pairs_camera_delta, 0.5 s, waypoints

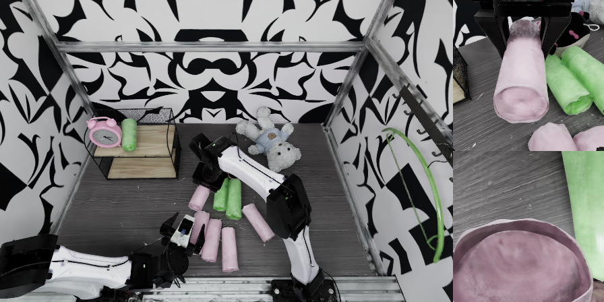R -78 129 888, -25 54 80, 91 41 0, 38. L -121 230 793, 28 -60 75, 91 41 -1, 86. Camera 899, 2 -62 -79

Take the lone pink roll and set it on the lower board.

R: position x=+0 y=+0 z=+0 rotation rx=+0.0 ry=+0.0 rz=-0.1 grip=-38 | L: position x=+14 y=-40 z=+64 rotation rx=-0.6 ry=-1.9 rz=+1.8 grip=+1
